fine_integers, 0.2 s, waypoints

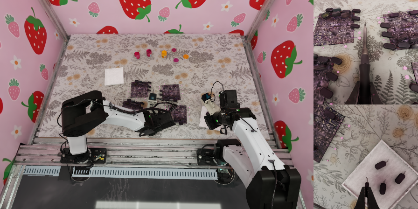R 169 -266 43, 35 18 -92, 48 -88 1, 5. L 219 5 19, 75 2 -66, -3 -100 -6, 15. Camera -168 -40 832, 46 2 -89, 2 -100 -2
16903,-26624,4314,-28995,-7442,-5938,476,21929,460,1888,-28215,752,-12691,1458

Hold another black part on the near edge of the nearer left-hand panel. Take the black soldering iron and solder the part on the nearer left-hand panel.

17256,-26445,4801,-28871,-7545,-6096,0,22051,340,6407,-28597,833,-13021,0
